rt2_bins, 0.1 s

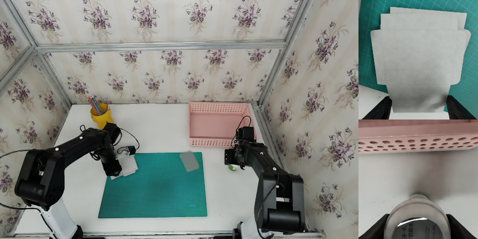R 331 -337 59, 36 -4 -93, -10 -99 0, 71. L 312 220 38, -1 0 -100, -89 -45 0, 68. Camera -115 -77 881, 64 0 -76, -1 -100 0

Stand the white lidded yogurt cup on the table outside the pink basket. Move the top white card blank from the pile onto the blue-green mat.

0 127 128 129 128 128 128 5 128 128 135 128 128 128 66
